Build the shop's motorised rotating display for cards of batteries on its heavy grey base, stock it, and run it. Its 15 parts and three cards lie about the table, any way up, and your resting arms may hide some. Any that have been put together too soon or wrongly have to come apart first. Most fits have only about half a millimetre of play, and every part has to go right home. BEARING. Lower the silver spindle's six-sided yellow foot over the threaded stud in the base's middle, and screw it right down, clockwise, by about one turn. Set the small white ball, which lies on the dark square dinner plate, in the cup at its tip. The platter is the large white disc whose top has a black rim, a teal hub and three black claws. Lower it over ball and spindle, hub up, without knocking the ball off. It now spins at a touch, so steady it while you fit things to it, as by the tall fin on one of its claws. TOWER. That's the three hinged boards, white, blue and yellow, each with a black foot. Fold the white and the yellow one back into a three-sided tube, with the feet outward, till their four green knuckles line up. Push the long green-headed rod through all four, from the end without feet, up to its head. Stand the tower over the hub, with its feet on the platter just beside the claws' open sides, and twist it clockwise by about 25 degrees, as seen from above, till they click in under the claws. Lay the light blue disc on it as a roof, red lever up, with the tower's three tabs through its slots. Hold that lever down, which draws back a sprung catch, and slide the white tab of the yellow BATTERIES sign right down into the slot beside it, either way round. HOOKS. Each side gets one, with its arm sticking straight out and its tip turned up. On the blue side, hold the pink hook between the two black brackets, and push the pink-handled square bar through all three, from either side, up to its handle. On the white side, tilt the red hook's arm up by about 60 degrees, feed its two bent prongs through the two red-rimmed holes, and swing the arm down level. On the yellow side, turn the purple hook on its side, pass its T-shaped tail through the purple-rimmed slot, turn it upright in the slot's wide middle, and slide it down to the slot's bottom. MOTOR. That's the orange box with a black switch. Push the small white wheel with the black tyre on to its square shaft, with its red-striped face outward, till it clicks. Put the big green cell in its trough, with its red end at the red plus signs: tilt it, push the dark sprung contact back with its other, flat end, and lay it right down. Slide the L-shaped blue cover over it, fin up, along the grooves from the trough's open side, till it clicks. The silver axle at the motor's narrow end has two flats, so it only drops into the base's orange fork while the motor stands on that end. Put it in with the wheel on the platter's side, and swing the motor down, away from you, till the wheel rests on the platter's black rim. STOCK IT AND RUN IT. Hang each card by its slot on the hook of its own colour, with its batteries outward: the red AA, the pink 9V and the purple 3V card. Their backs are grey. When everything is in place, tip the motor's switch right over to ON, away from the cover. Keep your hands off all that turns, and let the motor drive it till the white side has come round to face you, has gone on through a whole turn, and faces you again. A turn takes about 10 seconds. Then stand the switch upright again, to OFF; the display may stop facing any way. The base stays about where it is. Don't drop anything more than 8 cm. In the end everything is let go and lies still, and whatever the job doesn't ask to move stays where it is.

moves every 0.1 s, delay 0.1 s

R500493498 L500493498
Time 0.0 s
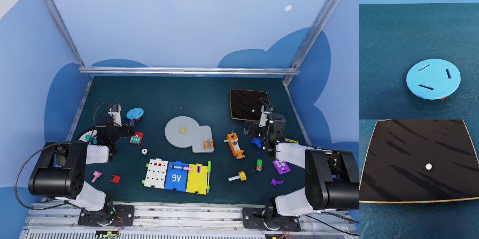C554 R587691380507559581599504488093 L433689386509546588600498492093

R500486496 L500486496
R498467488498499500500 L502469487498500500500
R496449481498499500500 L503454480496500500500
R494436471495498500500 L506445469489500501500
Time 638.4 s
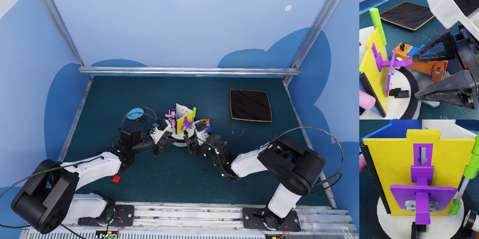C554 R511688365450535579585502553069 L493676355582537543546500411029

R508488490501502502500
R506490493501502502500
R506490493501502502500
R507491493
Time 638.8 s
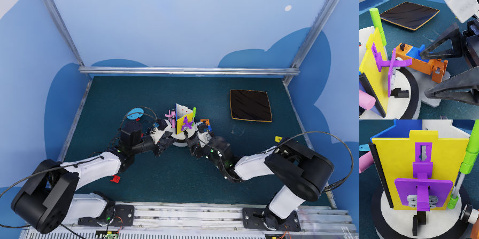C554 R512686363450535579585502553069 L493676355582537543546500411029

R507492492
R505491495502502502500
R503492497502502502500
R503493498501502502500
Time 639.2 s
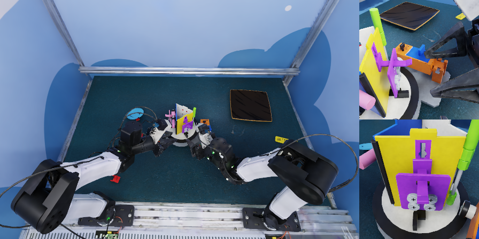C554 R513686361450535579585502553069 L493676355582537543546500411029

R503492498501502502500
R503492498
R502493499
R502496499
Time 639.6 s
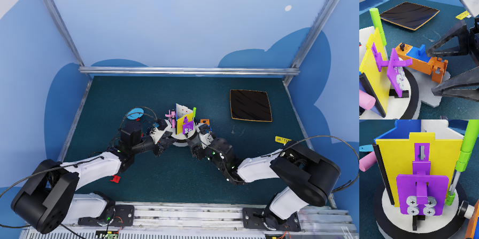C554 R514685361450534580585502552069 L493676355582537543546500411029

hold
hold
hold
hold
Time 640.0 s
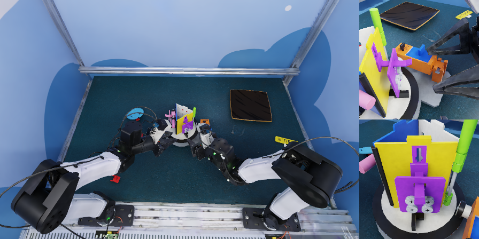C554 R514684361451533580586503551069 L493676355582537543546500411029

hold
hold
hold
hold
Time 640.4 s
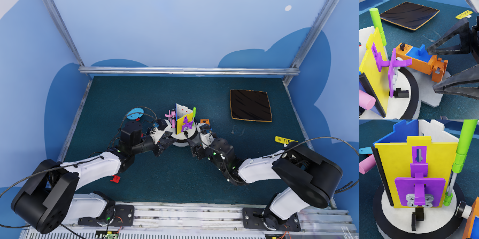C554 R514684361451533580586503551069 L493676355582537543546500411029

hold
hold
hold
hold
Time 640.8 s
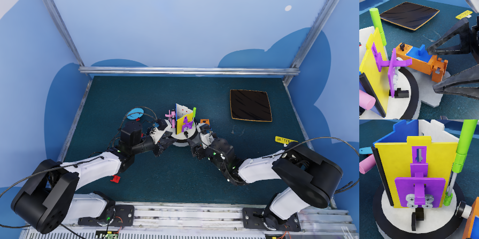C554 R514684361451533580586503551069 L493676355582537543546500411029

hold
hold
hold
hold
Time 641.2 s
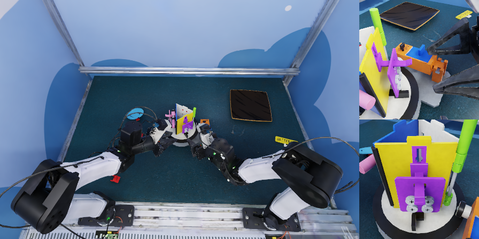C554 R514684361451533580586503551069 L493676355582537543546500411029

hold
hold
hold
hold
hold
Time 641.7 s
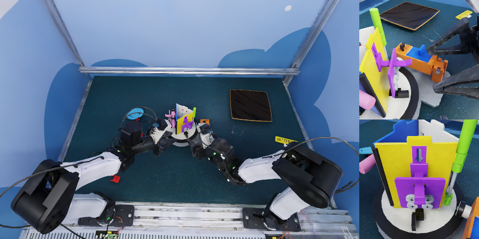C554 R514684361451533580586503551069 L493676355582537543546500411029

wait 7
R501493504 L496501501497497500500
R503486508498500499500 L493501503494495500500
R504467518495499496479 L484500505484488500500
R504451527492499493479 L477498507476482499500
R506451535487497489474 L469497508469475498500
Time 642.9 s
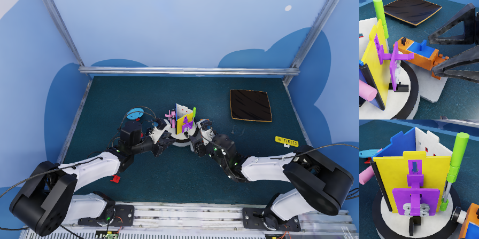C554 R515677364451534580586503551054 L491676356580541544551493414029

R510467535481495484484 L465501505463471498500
R511499525478494481490 L460511499458468498500
R510521513477494482500 L457517494456466499500
R506535500481494485500 L455523488456464499500
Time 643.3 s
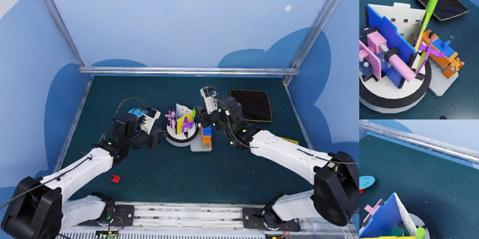C554 R518655378454542578587502550032 L481673359569553550570469436029

R503532495486495489500 L454526483457463499500
R501520496492496494500 L453526478459461499500
R499509500496498497500 L453525475460460499500
R498504503 L453521471463459500500
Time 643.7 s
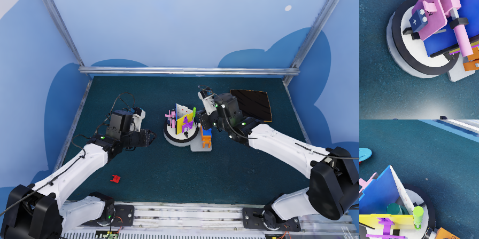C554 R519663377456556570585501553031 L468680357552572546585451481029

R498502504 L453518468464458501500
R498501504 L453516462466457502500
R500501503 L454515458466456503500
R501500502 L454517453467456505500
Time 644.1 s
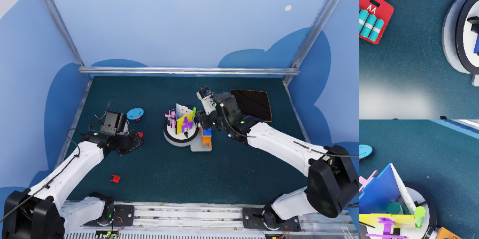C554 R518664377456558568584501554031 L455685349535586537583454531029

L455519450468455506500
L458520449471457508500
L461520448473459509500
L465520450475464509500
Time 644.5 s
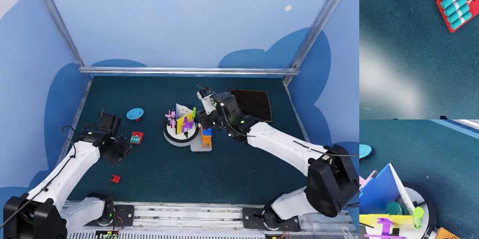C554 R518664377456558568584501554031 L443689339519596523563470572029

L468520450477467509500
L473517455480473509500
L478513459482477508500
L483509467486483507500
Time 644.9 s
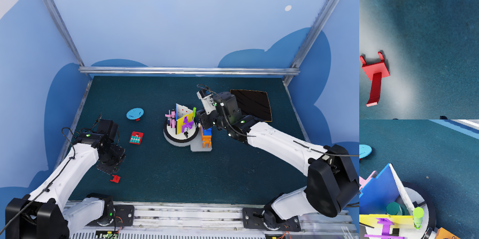C554 R518664377456558568584501554031 L436694329508599511539487591029

L486507472488487506500
L489505476490492505500
L491504479491494505500
L492503480492496504500
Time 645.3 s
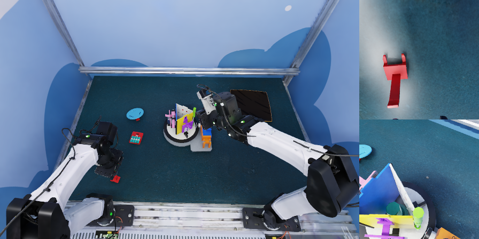C554 R518664377456558568584501554031 L433695326505600507529492595029

L492503481492497504500
L493503481492498504500
L493503482492498504500
L494503484493499503500
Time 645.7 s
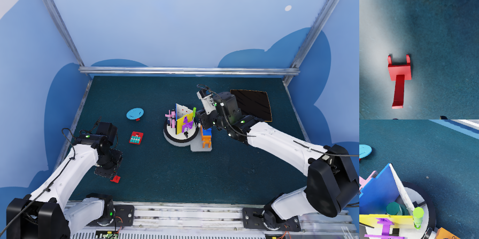C554 R518664377456558568584501554031 L433695325503600505528495596029

L496502488495499502500
L498501493497500501500
L499500497
hold
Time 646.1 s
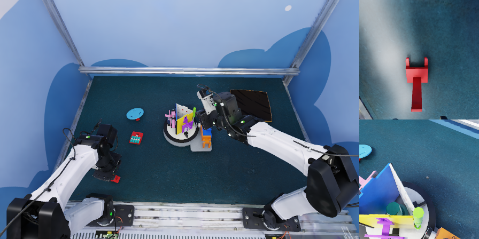C554 R518664377456558568584501554031 L431696321501600500527500596029

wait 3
R497501502
R495503503500499500500
R492506507
R490507508
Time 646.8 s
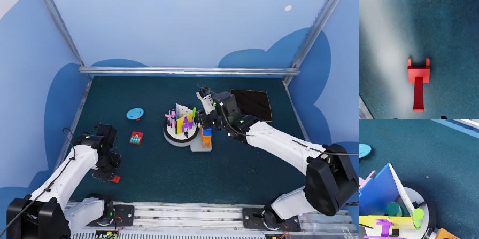C554 R518665378456559568584501554031 L431696321500600499527501596029

R489505509
R491501507
R492499507503499502500
R492499506503499502500
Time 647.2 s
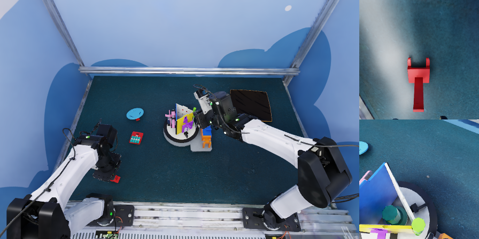C554 R516668380456560567584501554031 L431696321500600499527501596029

R492500507
R492501506
R493500506
R493499505
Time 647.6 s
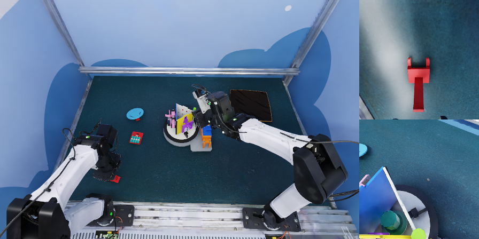C554 R515669382456559568584501554031 L431696321500600499527501596029

R495498503
R495497502
R496497501
R496497500
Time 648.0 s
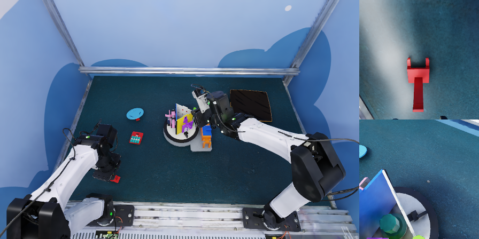C554 R514669383456558568584501554031 L431696321500600499527500596029

R497497500
R497498500
R498498501
R498499500
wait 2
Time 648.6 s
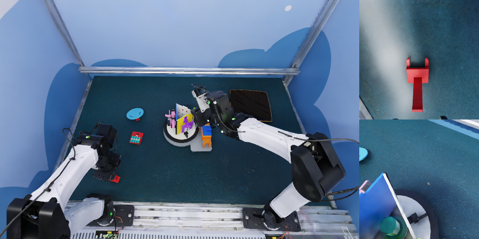C554 R514668384455557569584501554031 L431696321500600500527500596029

R499500499500500500495
R499501499499500500495
R499501499499500500495
hold
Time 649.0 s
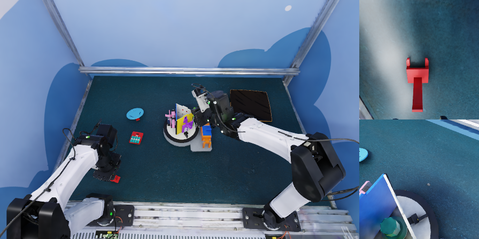C554 R514668384455557569584501554026 L431696321501600500527500596029

hold
hold
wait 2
R501501499500500499495
R501502499499500499495
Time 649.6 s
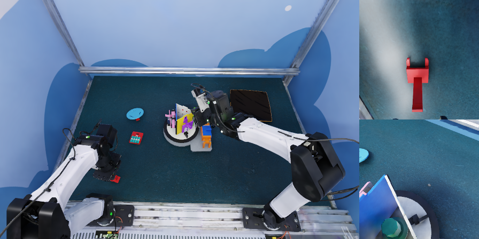C554 R514668384455557569584501554024 L431696321501600500527500596029

R501501499500500499495
R501501500500500499495
R501501500500500500495
R501500500500500500495
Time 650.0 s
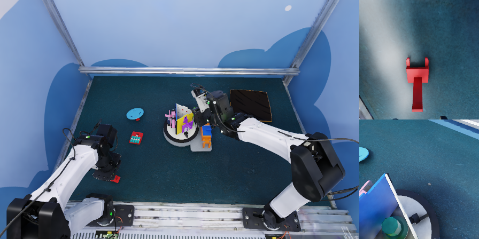C554 R514668383455558568584501554016 L431696321501600500527500596029

R501500500500500500495
R501500500500500500495
hold
hold
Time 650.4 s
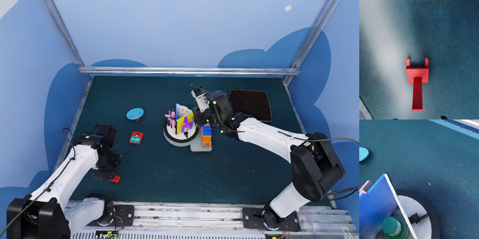C554 R514668383455558568584501554012 L431696321501600500527500596029

hold
R501500500500500500495
R501500500500500500508
hold
hold
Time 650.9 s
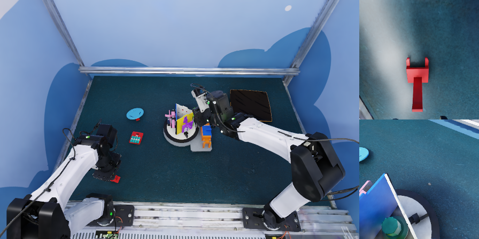C554 R514668383455558568584501554012 L431696321501600500527500596029

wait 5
R501500502
R502500505500501500500
R500500509
R498500513
R495500518
R493500521
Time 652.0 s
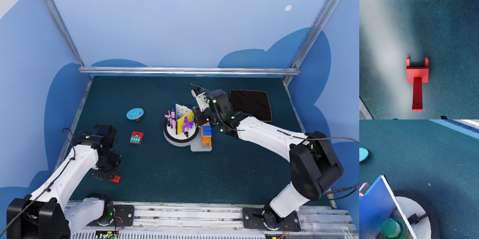C554 R514668385455558568584501554012 L431696321501600500527500596029

R490499520
R488499518
R486499516
R484499515
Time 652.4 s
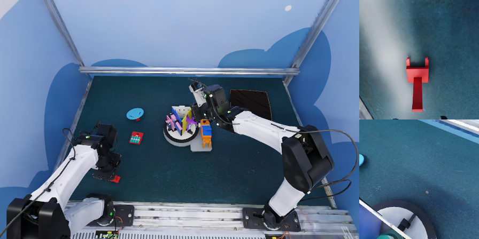C554 R511668390456558568584501554012 L431696321501600500527500596029

R483499514
R482499513501500500500
R481499511
R479499509
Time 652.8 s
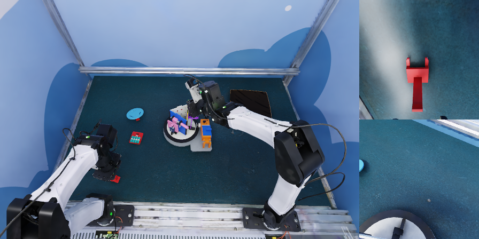C554 R507668395455558568584501555012 L431696321501600500527500596029

R478499506
R478499505
R478500503
R478500502
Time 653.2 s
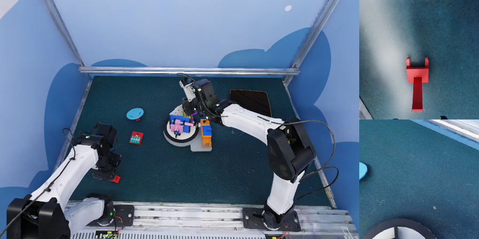C554 R502668396455558568583500555012 L431696321501600500527500596029

R478500499
R478500497
R479500495
R478500493
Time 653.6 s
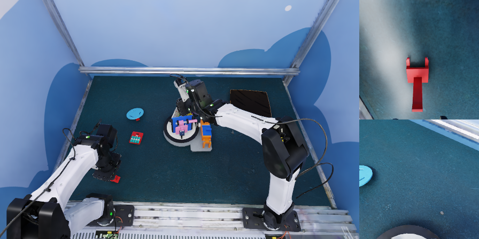C554 R497668396456558568583499555012 L431696321501600500527500596029

R479500491
R480500489
R481500487
R483501486
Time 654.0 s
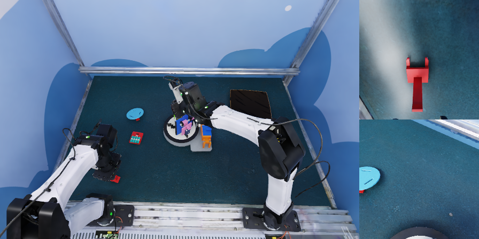C554 R492668393456558568584499555012 L431696321501600500527500596029

R487501489
R489501490
R491501490
R491500489
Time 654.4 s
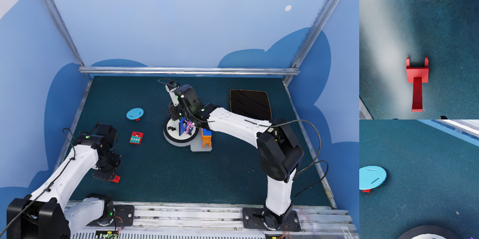C554 R489668391456558569584499554012 L431696321501600500527500596029

R491501487
R491501486
R492501486
R493500487
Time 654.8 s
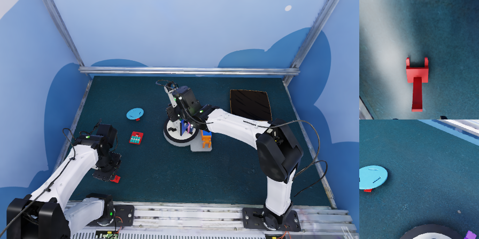C554 R488668389457558569584498554012 L431696321501600500527500596029

R494500487499499503500
R494500488499499503500
R494500489
R494501490
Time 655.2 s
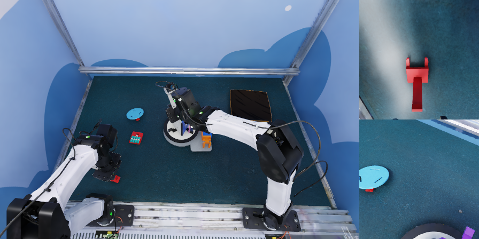C554 R488668389457557570585498553012 L431696321501600500527500596029

R494500490
R494500490
R495500491
R496500494
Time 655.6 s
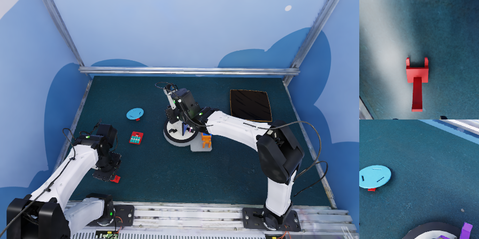C554 R487668387457557569584499554012 L431696321501600500527500596029

R497500497
R497500498
R498500498
R498500499
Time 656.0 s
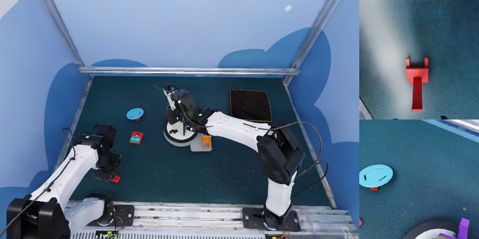C554 R487668387456557569585500553012 L431696321501600500527500596029

R498500499
R498500499
R498500499
R498500499
R498500499
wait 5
R499500500500500500514
R500500500500500500514
R501500501501501499513
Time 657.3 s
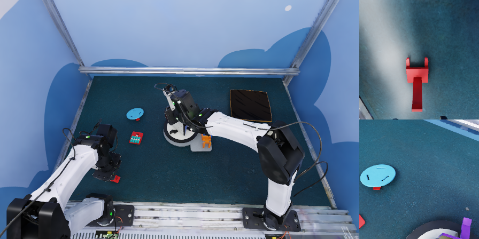C554 R486668386455557568584501554021 L431696321501600500527500596029

R505501504501502499505
R506500504
R508500505501502498500
R510496501501502498500
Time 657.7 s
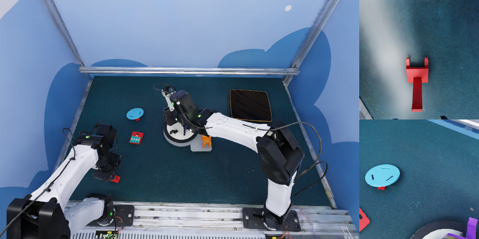C554 R485668385454557568583502555029 L431696321501600500527500596029

R513493497501502498500
R517488490501502498500
R520483486501502498500
R519481488502503498500
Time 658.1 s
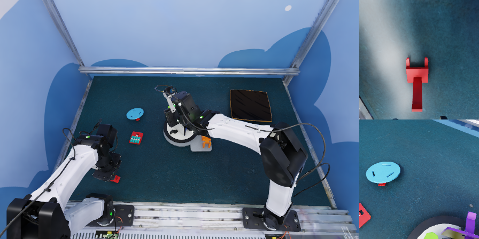C554 R486668382453558567583503556029 L431696321501600500527500596029

R517482493502504498500
R517490502502505497500
R517498506501506496500
R517501507501506496500
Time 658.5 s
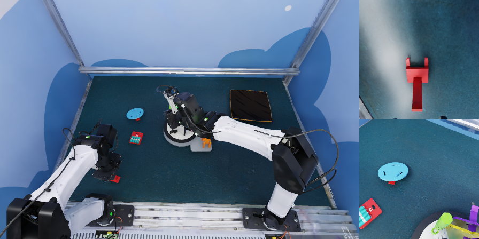C554 R487663378450556566581504558029 L431696321501600500527500596029

R516500508501506496500
R515498508502506497500
R515496509502506497500
R514496508502505498500
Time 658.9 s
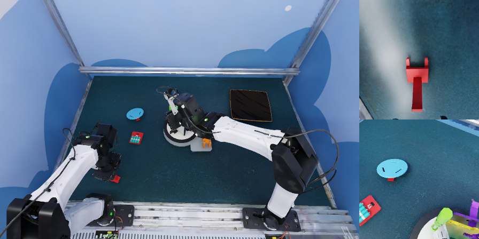C554 R487664377451558566582503558029 L431696321501600500527500596029

R511496507502504498500
R508497506502503498500
R505500505501502498500
R502501502
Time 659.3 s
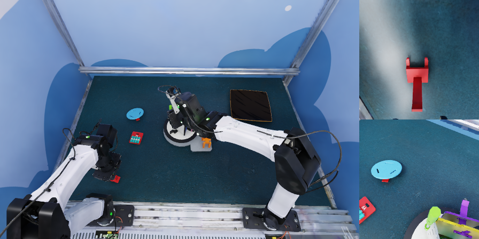C554 R490663378454557568583502555029 L431696321501600500527500596029

hold
hold
hold
hold
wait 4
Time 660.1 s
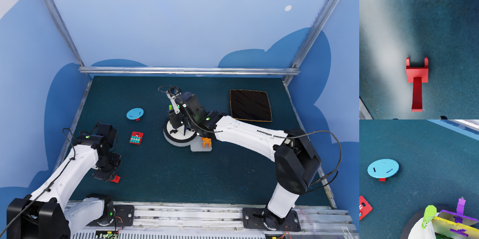C554 R490663378455558568584500555030 L431696321501600500527500596029

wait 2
L500503500
L501506501
L501515500
L501522499
L501522497
L501520499
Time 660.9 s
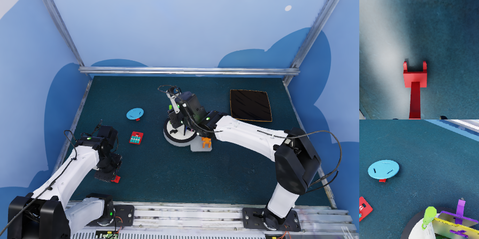C554 R490663378455557568584501555030 L431699321501600500527500596029

L501517500
L501518499
L501516498
L501515498
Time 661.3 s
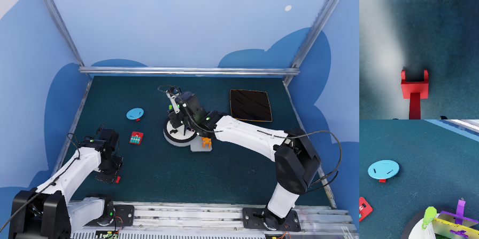C554 R490663378455557568584501555030 L431703322501600500527499596029

L501514498
L501514497
L501512497
L501511497
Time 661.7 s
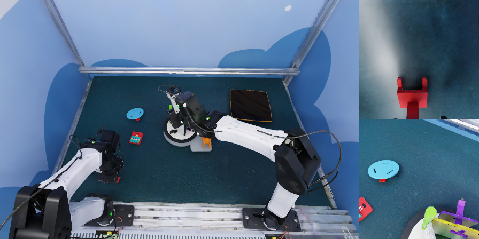C554 R490663378455557568584501555030 L431706322501600501527499596029

L501509496
L500507495
L500506495
L500506495
